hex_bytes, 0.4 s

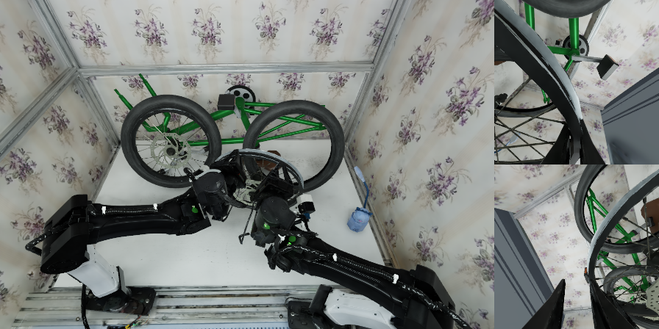R 80 482 417, 25 -8 96, -37 91 17, 35. L -33 505 495, 24 -5 97, -42 -91 5, 13. Camera 840, 0 74 67, 100 0 0

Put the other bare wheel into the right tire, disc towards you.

81D8457F37FA80580DA1D7FD7FF8047FA802808FFF
